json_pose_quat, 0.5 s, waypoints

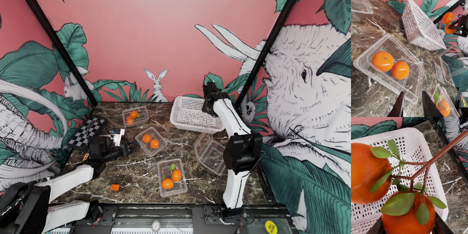R 493 -290 194, 47 -30 -83, -46 -88 5, 54. L 305 149 124, 59 -73 -36, -34 -62 71, 26. Camera -52 -59 798, 64 -1 -77, 0 -100 1
{"right": {"position": [0.493, -0.290, 0.194], "rotation": [0.094, 0.931, -0.222, 0.276], "gripper": 0.054}, "left": {"position": [0.305, 0.149, 0.124], "rotation": [0.434, 0.824, -0.015, 0.364], "gripper": 0.026}}

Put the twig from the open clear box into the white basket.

{"right": {"position": [0.561, -0.186, 0.083], "rotation": [0.123, 0.953, -0.087, 0.263], "gripper": 0.050}, "left": {"position": [0.301, 0.168, 0.101], "rotation": [0.434, 0.827, 0.026, 0.356]}}
